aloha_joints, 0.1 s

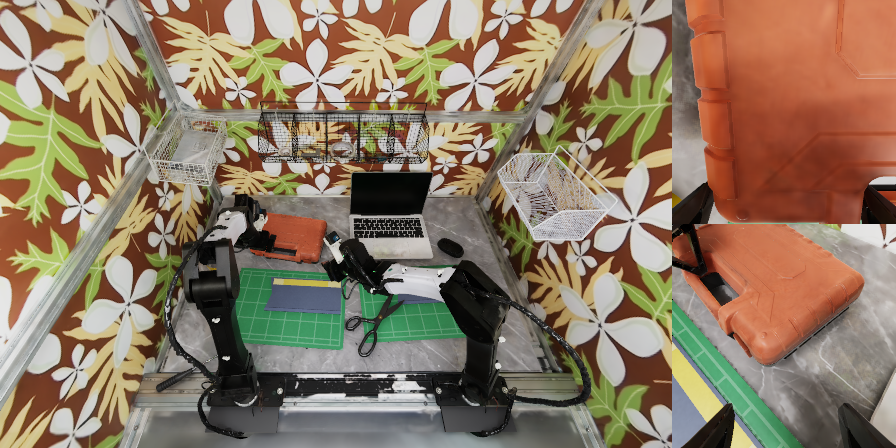R joints 47 111 67 9 5 5, 367 75 94, 62 52 -59, 64 -77 0, 68. L joints 6 118 89 -48 4 14, 442 337 53, 23 -5 -97, -17 -99 1, 94. Camera -115 68 878, 63 -1 -78, 0 -100 1
[0.100, 2.058, 1.562, -0.832, 0.077, 0.252, 0.99, 0.825, 1.942, 1.164, 0.154, 0.095, 0.080, 0.73]

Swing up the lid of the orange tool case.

[0.099, 2.075, 1.570, -0.826, 0.077, 0.260, 1.00, 0.825, 1.942, 1.164, 0.154, 0.095, 0.080, 0.72]
